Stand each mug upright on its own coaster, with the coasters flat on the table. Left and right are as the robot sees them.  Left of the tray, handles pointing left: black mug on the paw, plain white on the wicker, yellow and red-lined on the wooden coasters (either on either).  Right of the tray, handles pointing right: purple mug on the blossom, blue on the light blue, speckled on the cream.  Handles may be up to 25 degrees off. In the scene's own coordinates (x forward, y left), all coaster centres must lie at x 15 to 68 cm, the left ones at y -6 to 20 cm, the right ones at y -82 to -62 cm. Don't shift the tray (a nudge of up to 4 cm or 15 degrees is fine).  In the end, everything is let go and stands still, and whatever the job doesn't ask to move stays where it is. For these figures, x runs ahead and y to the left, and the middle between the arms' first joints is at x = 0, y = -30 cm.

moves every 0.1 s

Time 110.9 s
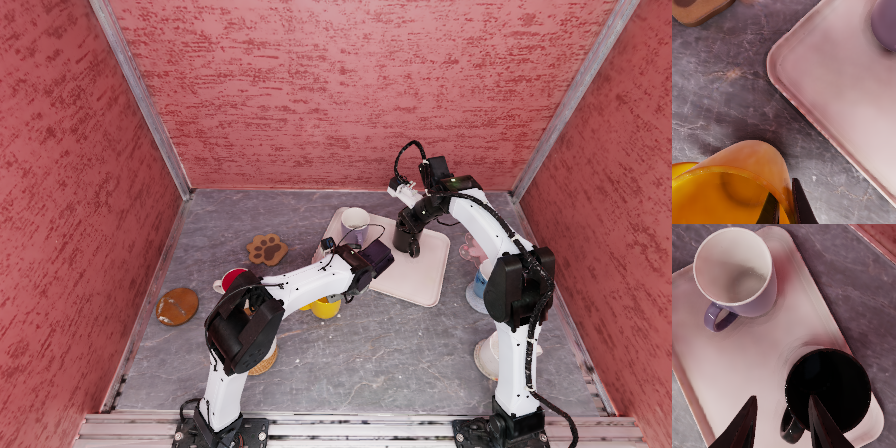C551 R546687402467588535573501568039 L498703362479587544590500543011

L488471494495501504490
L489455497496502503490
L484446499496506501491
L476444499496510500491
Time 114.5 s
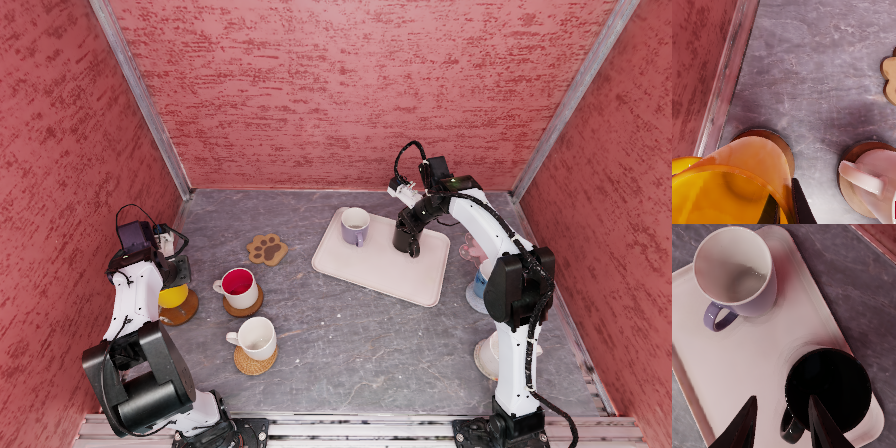C551 R546688402467588535573501568039 L400690362489587547597499525010

hold
R497510506502500501500 L498506499500500501491
R496521512504500502500 L497512498501500501491
R495532512503500501500 L497516496
R494536511 L497516495
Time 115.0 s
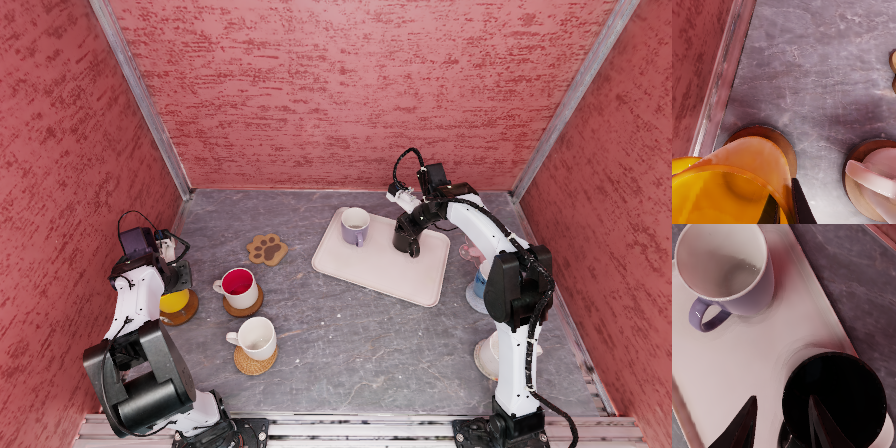C551 R546694403467587536573500568039 L399695360489588546597499525010

R494533509501500501500 L497512498
R495533507 L497510501503501502491
R495527505499500500500 L498510501502501501491
R496526503 L499511500501501500491
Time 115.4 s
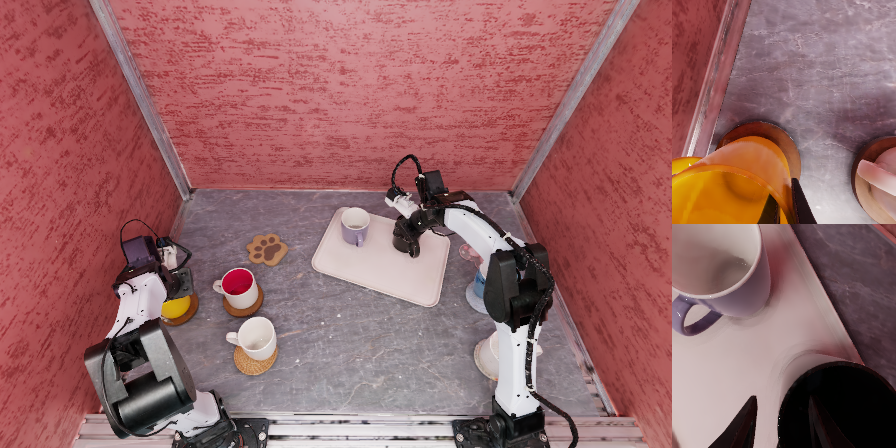C551 R545698404466586538573499568039 L399699359488588547597499525010

R496523502496500500484 L499507500
R496523501496500500484 L499506500
R497523501496500500468 L502507497498500499531
R497523501496500500476 L504508494496500498531
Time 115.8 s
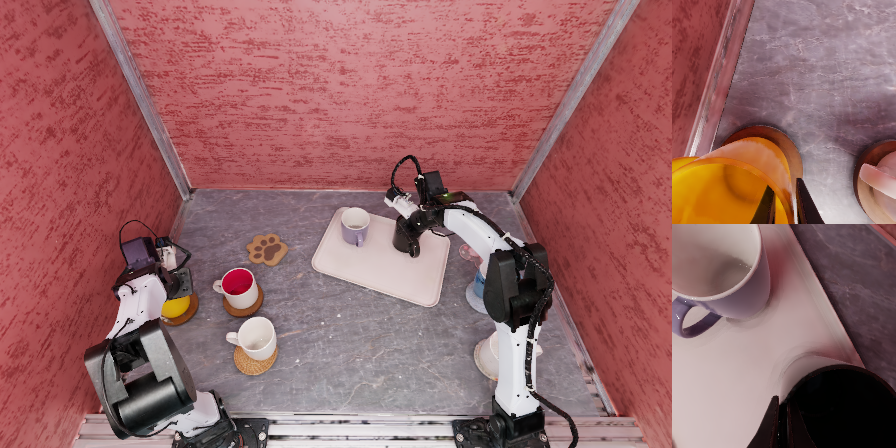C551 R545699405466586538573499568007 L398699360488586549597500525027

R498525498494500499492 L507496486494500497523
R499525497493500498494 L511487478491500495500
R500515494492500498494 L512469475491500495500
R500505491490501498494 L509455476493500496500
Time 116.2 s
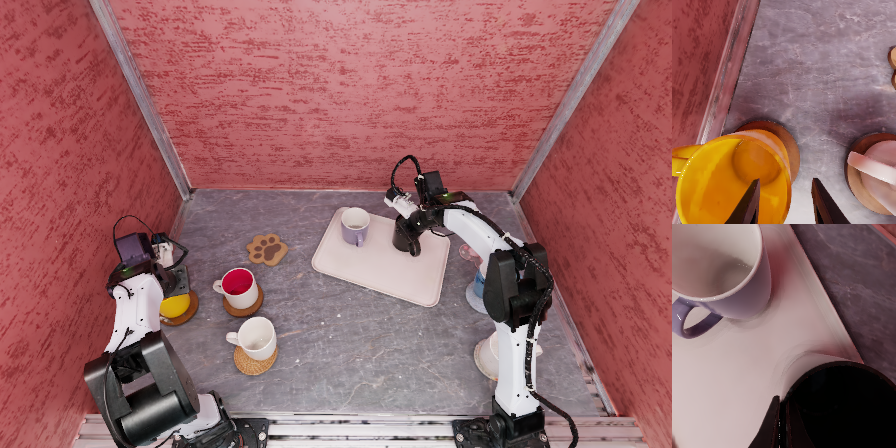C551 R545699405466586538573499568006 L399693358487586549597500524039

R501488492490502497494 L506458482495500497500
R501472495492503497494 L505470486496500497500
R496460497497508496494 L507492487493500495500
R491455496500513495494 L508507488492500494500
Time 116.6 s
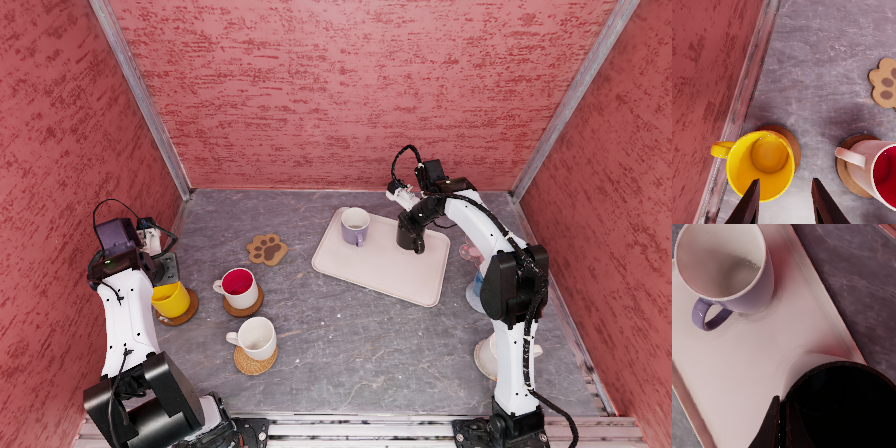C551 R546692402469590532575502566006 L398676357484583553597502525039

R475459482500520494494 L508511489492500494500
R462458469500526494494 L507511491493500495500
R445465460501527499494 L506510492493500495500
R436465457504527504494 L506509493494500495500
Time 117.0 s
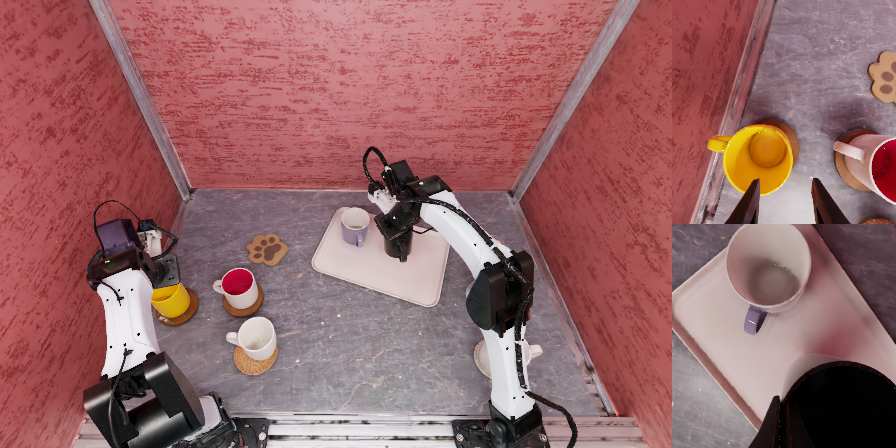C551 R529685391482593532586499552006 L399677355486585551597501525039

R436475458506526506494 L505508494495500496500
R440490460505525506494 L503507497496500497500
R443503463504524503494 L502506499497500498500
R441508467505524501494 L500504500
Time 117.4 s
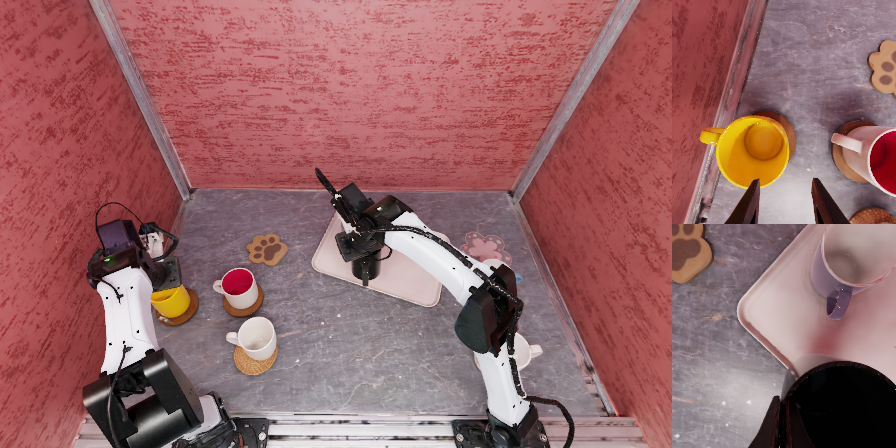C551 R509683375484592535592501539006 L400679354488587547597500525039

R441509470508523501494
R441514473509523501494
R451517477509520501494
R460516483509517501494
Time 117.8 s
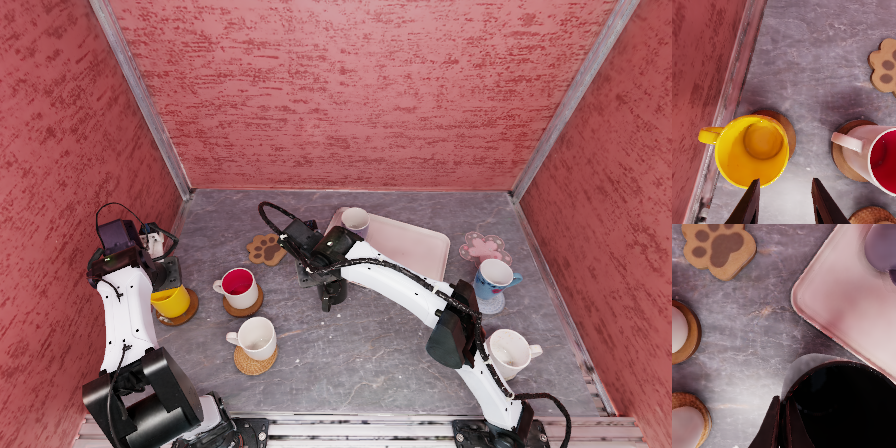C551 R487687361488591540596501526006 L400679354489588547597499525039

R477514493508513500494
R487513499507509499494
R497508508506507498494
R500504512506506498494
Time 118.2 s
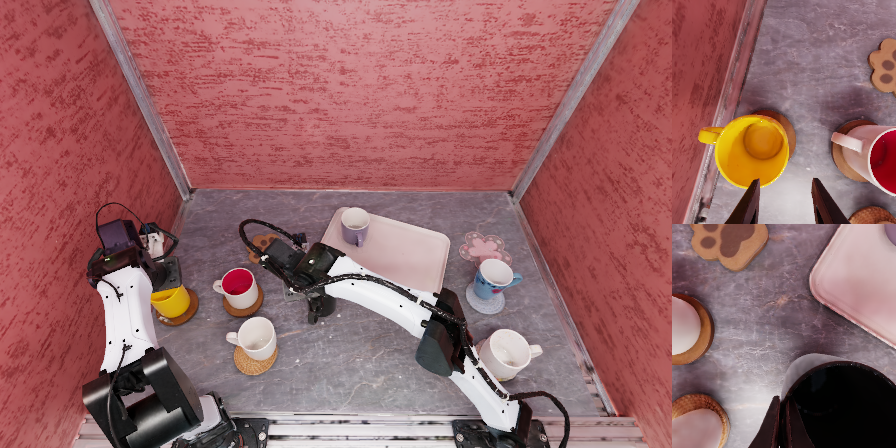C551 R479691354490590543598502520006 L400679354489588547597499525039

R501504513506505498494
R501504513506504498494
R501502512505503498494
R501503512505503498494
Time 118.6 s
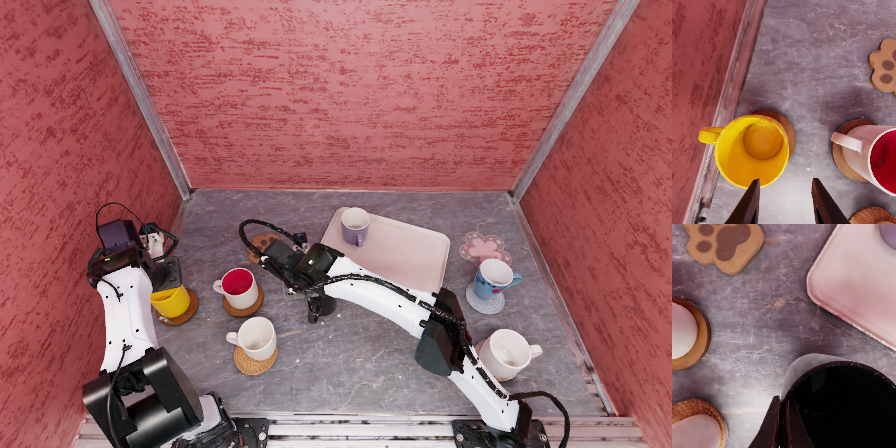C551 R480691355491589544598501519006 L400679354489588547597499525039

R500502510504503499494
R499500507503502500494
R499497505
R499495503
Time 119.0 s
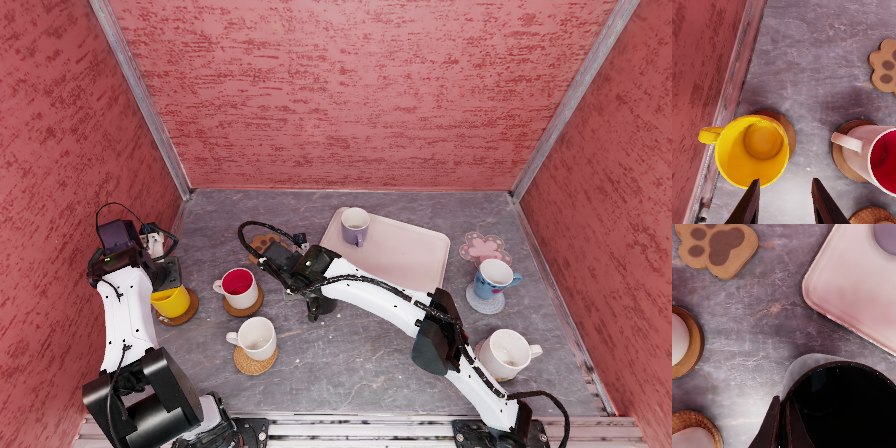C551 R480693357493588547599499517006 L400679354489588547597499525039

R499496501
R499497500
R500497500
R500497500
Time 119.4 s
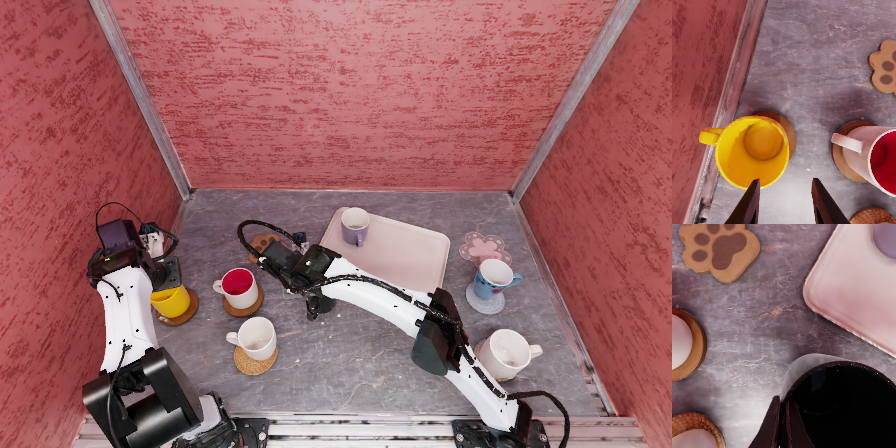C551 R479693357493588547599499517006 L400679354488587547597500525039

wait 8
R500503499501500501494
R499508498502500502494
R501513496
R504511494
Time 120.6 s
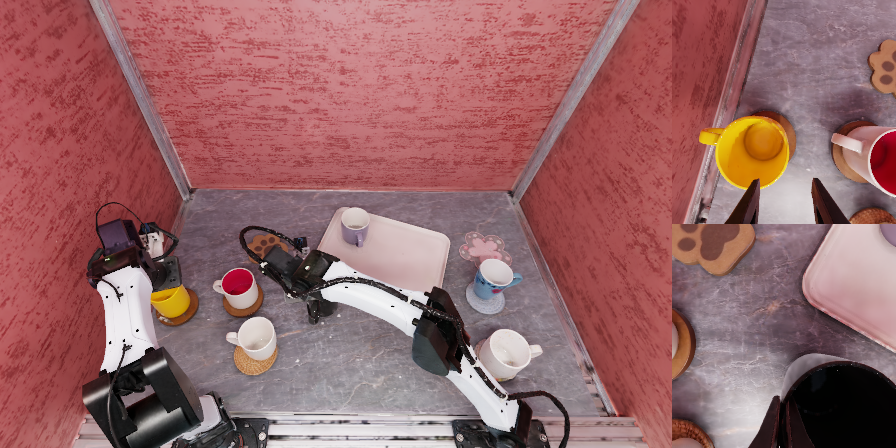C551 R480699357495588547599497516006 L400679354488587547597500525039

R502503495502500503494
R500500500500500500494
R500500500
R501498501
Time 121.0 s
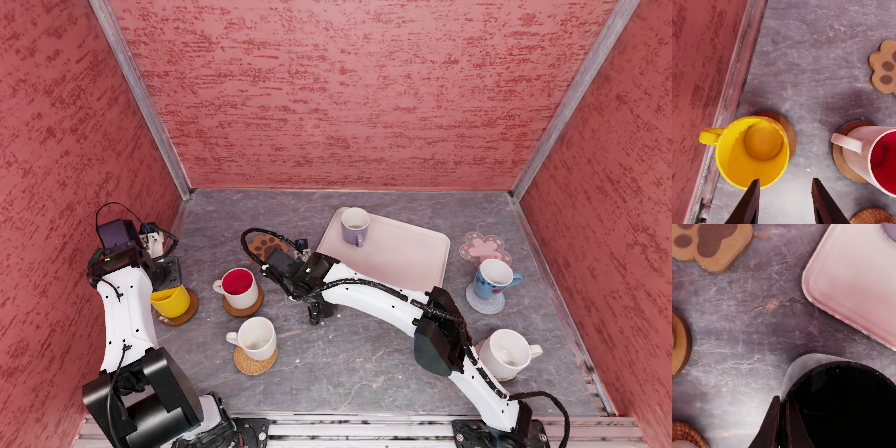C551 R480698357494588547599498516006 L400679354488587547597500525039

hold
R502505498
R503507498
R503507498
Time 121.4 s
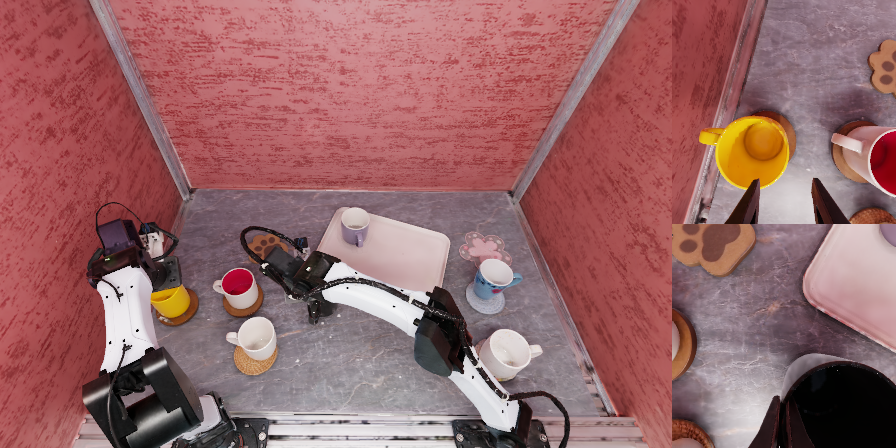C551 R480698357493588547599499516006 L400679354488587547597500525039

R502507498
R502507499
R501506499
R500507499500500499494
R499507500
R500510500
R501512499
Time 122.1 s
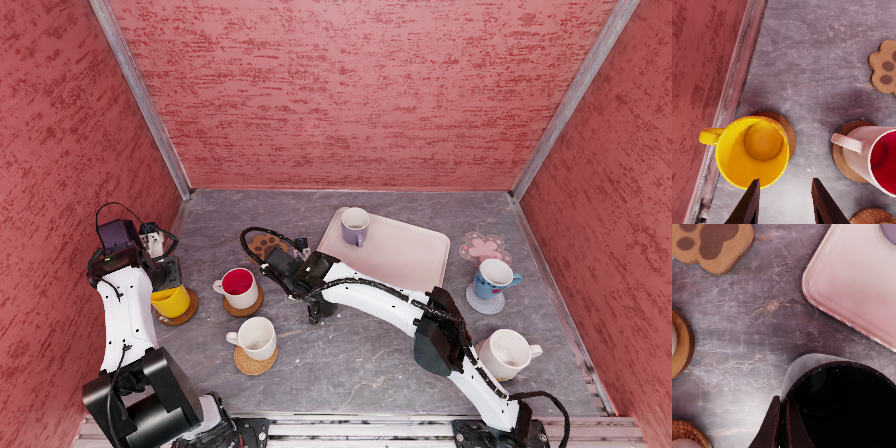C551 R480698357494588547599498516006 L400679354488587547597500525039

R501511499
R501508499
R502504498499500500534
R504503497499500499534
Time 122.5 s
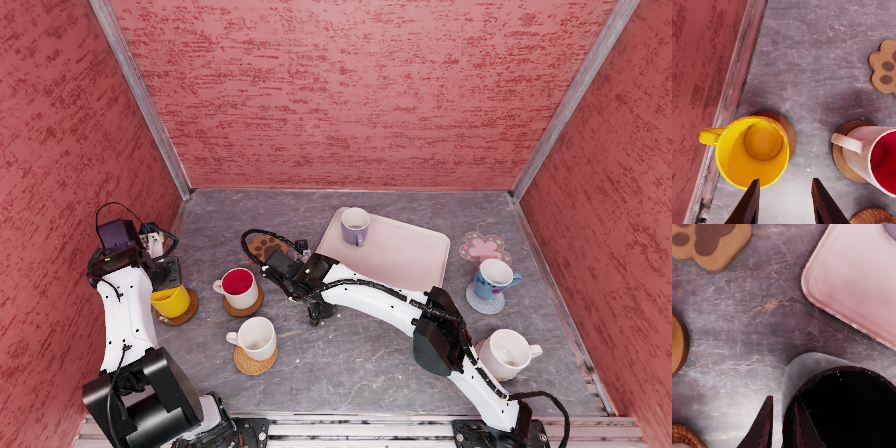C551 R480700357494588547599498516027 L400679354488587547597500525039

R504493494499500499523
R504484491498499499500
R503476493499496501500
R501469497500494504500
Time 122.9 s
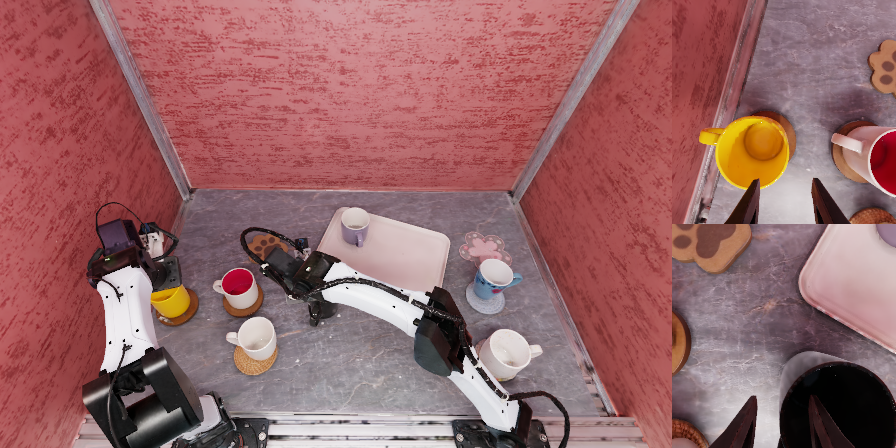C551 R481697357495588547598497517039 L400679354488587547597500525039

R509474511500489505500
R515476525499485507500
R527483545499482507500
R532489560500481507500
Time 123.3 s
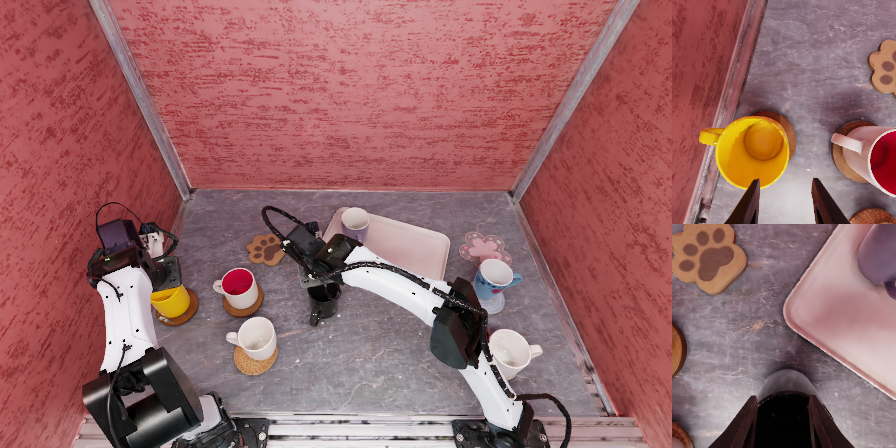C551 R489692368488587547597499525039 L400679354488587547597500525039

R533491564503479507500
R530490562505478507500
R526487559508475508500
R522484560511474510500
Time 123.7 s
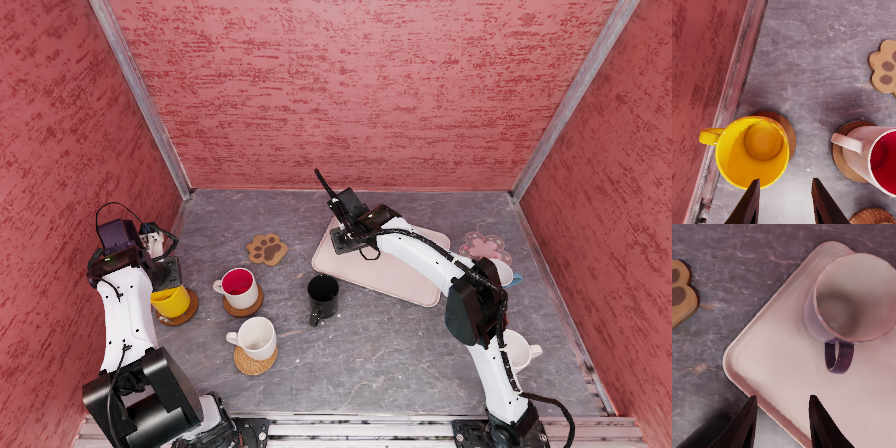C551 R505692389482586548594500534039 L400679354488587547597500525039

R522486559514473510500
R524490559515474509500
R520497551514477507500
R515504544512479506500
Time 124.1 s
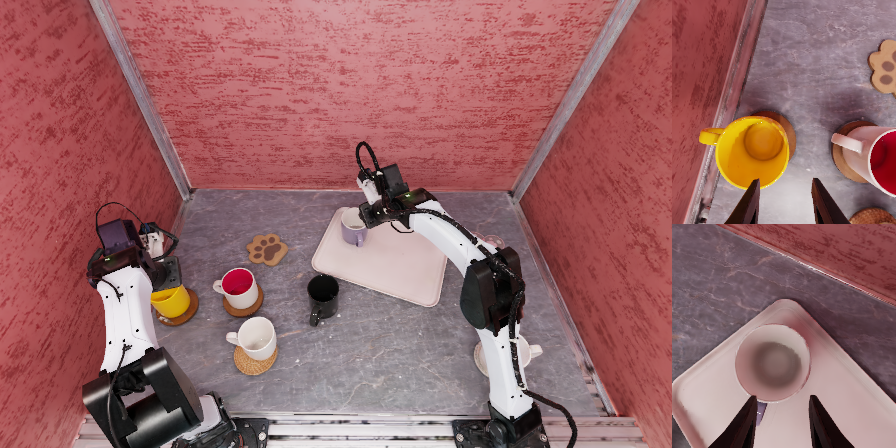C551 R523687412469576557587499549039 L400679354488587547597500525039

R505513530507484505500
R497516519504487505500
R488509508503490505500
R484502504502491506500
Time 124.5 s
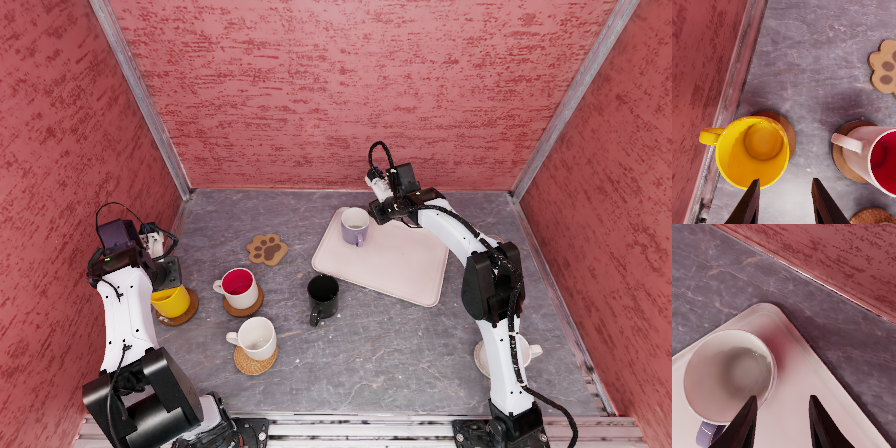C551 R528691418466575557584497554039 L400679354488587547597500525039

R484500502502493506500
R485501501501494505500
R485502500501494505500
R486503500501494505500
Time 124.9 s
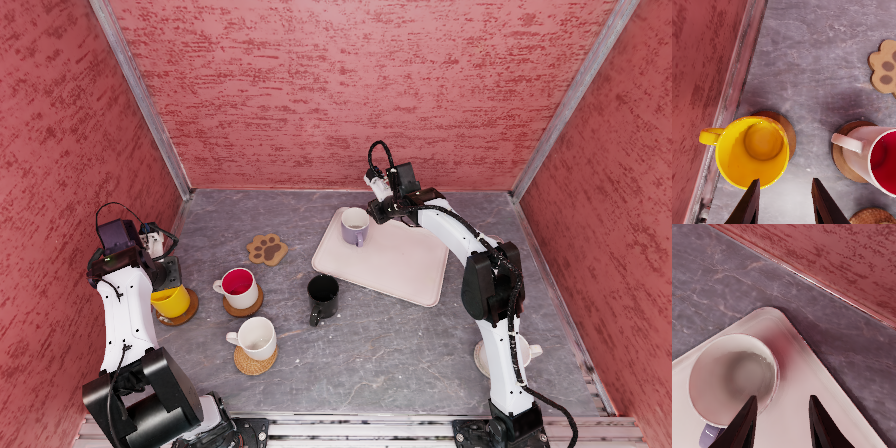C551 R526691419463573557583498556039 L400679354488587547597500525039

R488503500500495504500
R491504499500496503500
R495503499
R497500499
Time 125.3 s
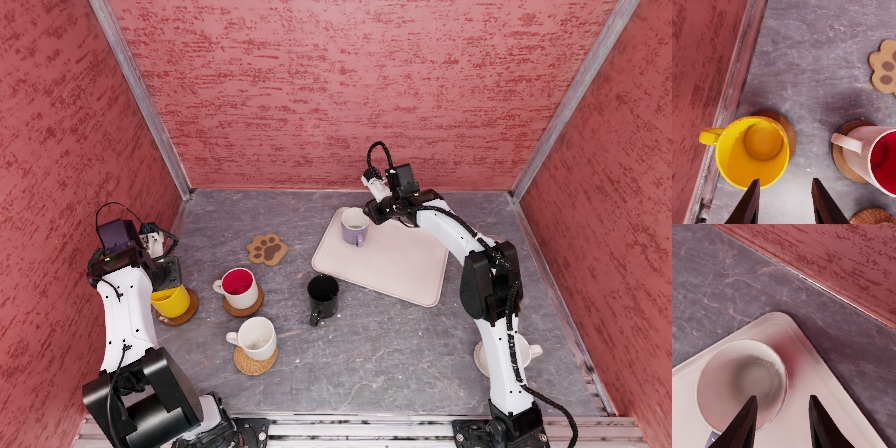C551 R524691419459572556581500559039 L400679354488587547597500525039

hold
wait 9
R498508504
R494514508
R492520512
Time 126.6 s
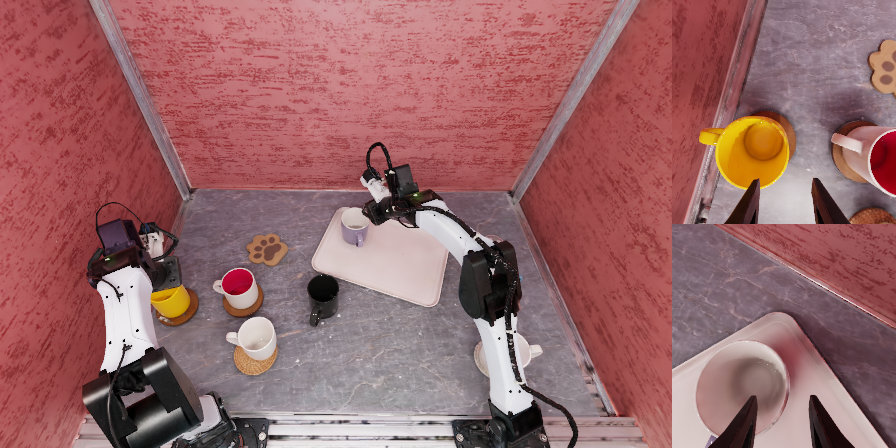C551 R523694420458572555580501559039 L400679354488587547597500525039

R490522515
R491518515
R492512516503502501500
R493506516503502501500 L500500499499499500500
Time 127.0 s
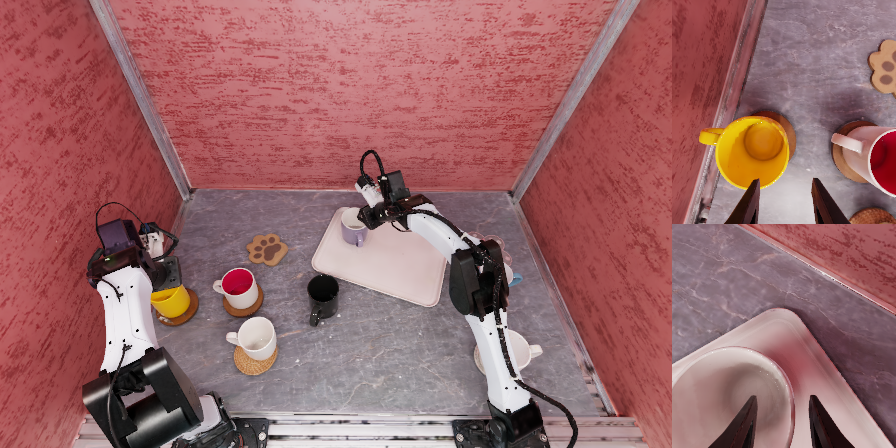C551 R521701422458573554580501560039 L400679354488587547597500525039

R495506515503502501500 L500501497499497499500
R497506512 L510503497496493497500
R499506508 L521505497493489495500
R500505506500502500484 L542506501488486493500
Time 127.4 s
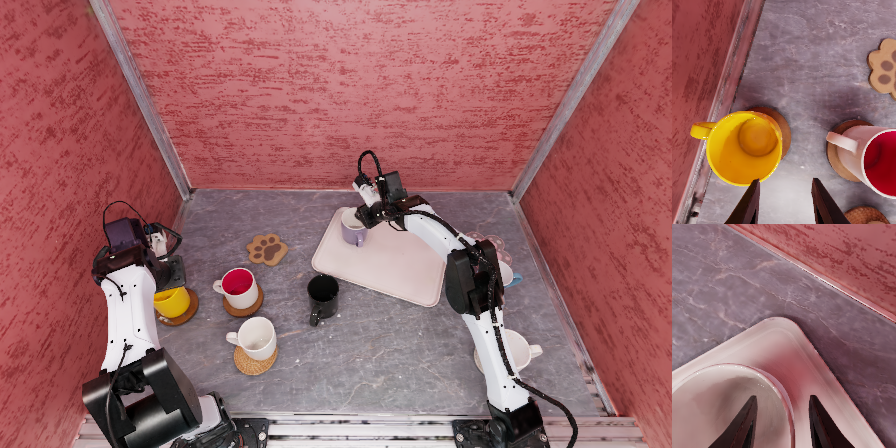C551 R519702425457571556580500561035 L404680354489589544596498529039

R500506506500502500484 L557506505486485492500
R502507505499503500468 L568505508485483493500
R503508504499503499476 L570507506485481495500
R504510502497503499488 L572507504486480499500
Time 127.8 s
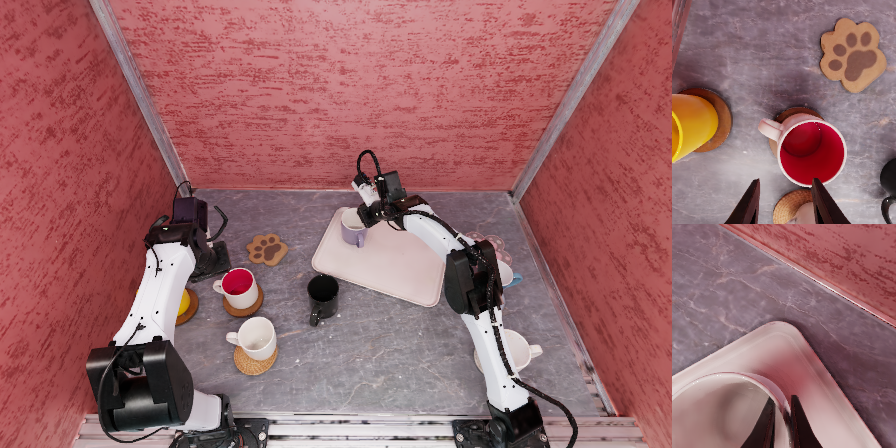C551 R518702426457571556580500561013 L430681360494594532594494533039

R505511500496503499488 L570507503488480502500
R506503497495502498488 L569508502491479506500
R508494494493502497490 L568508502494479509500
R508477492493502497490 L567508501500478511500
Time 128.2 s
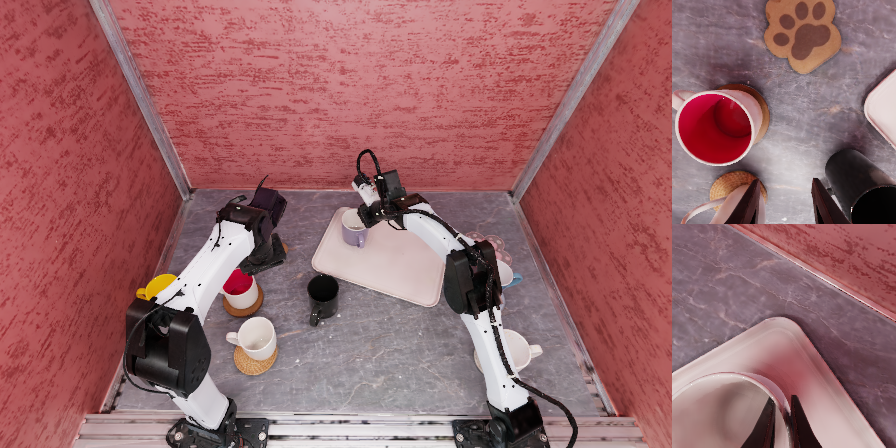C551 R519702424459574554580501560013 L458683364490596525591499542039

R507459493495502498490 L566507500504478512500
R505445496500500501490 L564506498509479512500
R504437500504498504490 L563504498514480512500
R508440495504493506490 L554505497514483511500
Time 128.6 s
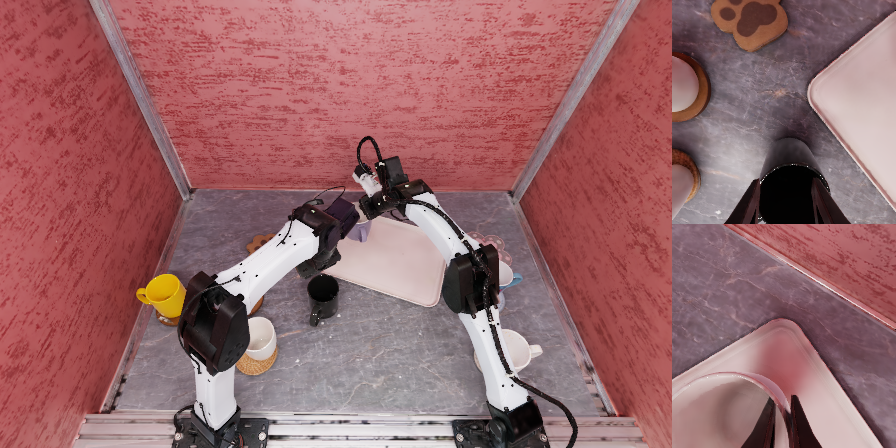C551 R519691423459575551579501561012 L487685364482593532586499551039

R511442488504488507490 L545505497514486510500
R527447477503480507490 L526507496510490509500
R541441467505474507490 L513509496507493509500
R558442460508468507490 L499506497504495508500
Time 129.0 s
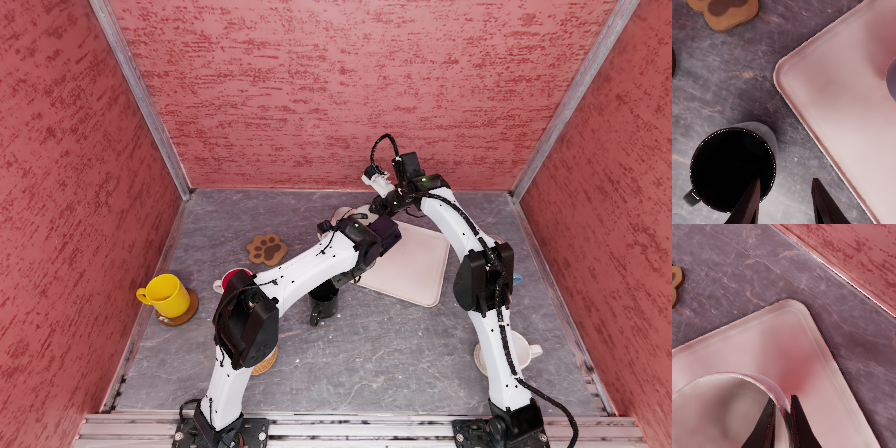C551 R529689417451578539568506573012 L501688363478590539583496556039

R566444457513464507490 L493503499502496508500
R563463459514466506490 L490501499501497507500
R557485459512469505490 L490501499501497507500
R540502464508476505490 L490502497500498507500
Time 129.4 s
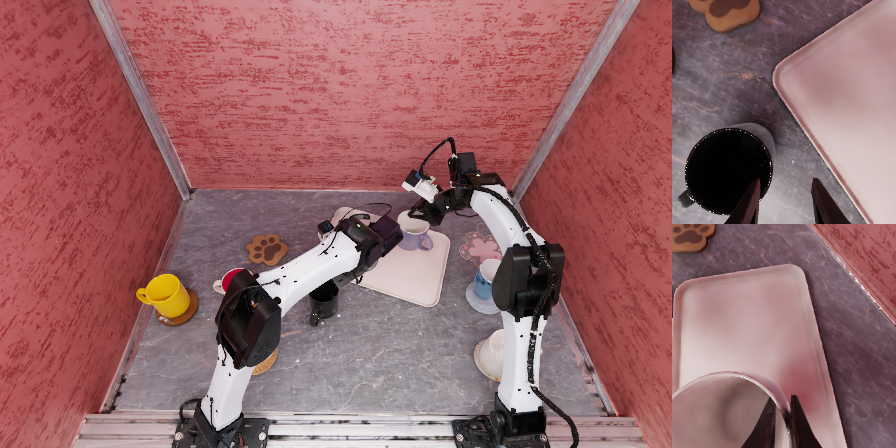C551 R554687407441575531548502588012 L501688364477589540581496558039

R526508469505481505490 L490502497500498507500
R510501476504487506490 L491502498500499507500
R502492483503492507490 L494502498500499505500
R498481490504495508490 L497501498
